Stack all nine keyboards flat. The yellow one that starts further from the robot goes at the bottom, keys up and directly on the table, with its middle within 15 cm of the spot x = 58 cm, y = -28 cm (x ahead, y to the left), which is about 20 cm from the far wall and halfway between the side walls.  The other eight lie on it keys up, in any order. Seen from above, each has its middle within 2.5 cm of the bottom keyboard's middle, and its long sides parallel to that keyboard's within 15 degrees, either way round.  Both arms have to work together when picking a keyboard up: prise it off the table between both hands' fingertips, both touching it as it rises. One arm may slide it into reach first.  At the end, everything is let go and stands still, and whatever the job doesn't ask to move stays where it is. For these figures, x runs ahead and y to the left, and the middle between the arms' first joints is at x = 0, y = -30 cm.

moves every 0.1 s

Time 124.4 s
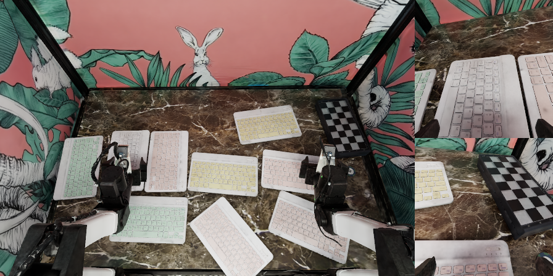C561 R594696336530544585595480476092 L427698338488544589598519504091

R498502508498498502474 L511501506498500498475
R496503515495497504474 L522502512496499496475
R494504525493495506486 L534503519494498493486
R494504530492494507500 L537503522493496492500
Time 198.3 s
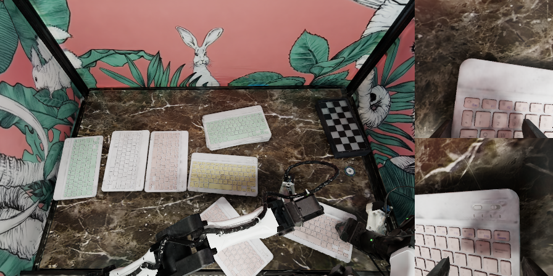C561 R603706279488592537584530455066 L561709298532588536593478472066

R479492503502499511500 L527465485499505486500
R481492504503499510500 L529464486499505485500
R483492505504499509500 L531464486499506484500
R485493505504499508500 L531464487499506484500
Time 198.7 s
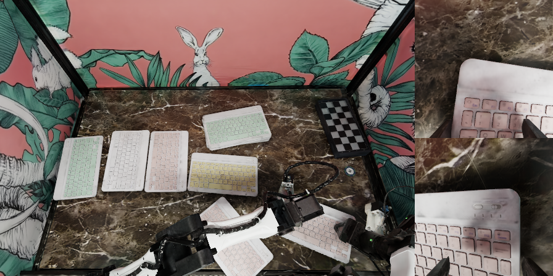C561 R602705278486592536584530455066 L560709297530588536594479472066

R485494505504499508500 L531464487499505484500
R485494505504499508500 L532464487499505483500
R485495505504499508500 L532464487499505483500
R486495505504499508500 L532465487499505483500
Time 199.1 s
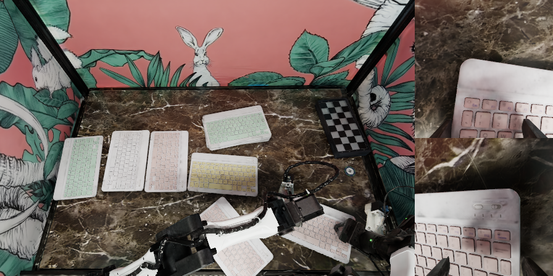C561 R602705278486592536584531455066 L560709297530588536594480472066

R486495505504499508500 L532465487499506483500
R481490511504497508500 L527457490500504483500
R476486517505495508500 L522450493500502483500
R467483526505492509500 L515445499500500481500
R461483531505492510500 L512443503499499479500
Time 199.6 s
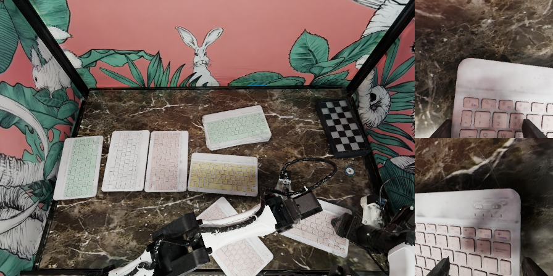C561 R598702283484591537587531462066 L555705300526589538595482475066

R462487527503494511500 L516449500499499477500
R463488528503495511500 L520453501499499476500
R463488532503494510500 L523456501499500475500
R460485539505492510500 L522457504499499474500
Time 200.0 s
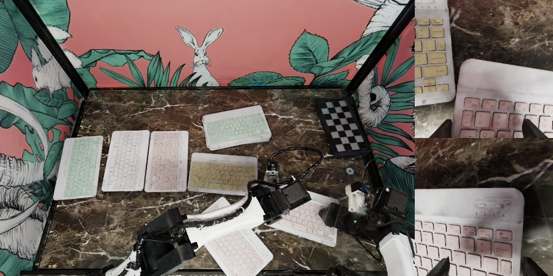C561 R590701290479592533590531469066 L546701305522589540597483483066

R468485533507495510500 L530459499500501474500
R468484536508495510500 L532458501501501473500
R466482540509494509500 L531459504501501473500
R459480549510490509500 L526459510501499473500
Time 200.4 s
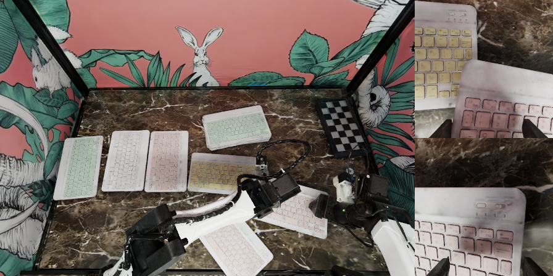C561 R583700296476593529591531472066 L539699310519589542598484489066

R466480543511492509500 L534460506502501472500
R466479546512493510500 L534461507503501472500
R464478549513492509500 L533463509503501473500
R458476558514490509500 L527464515503500474500
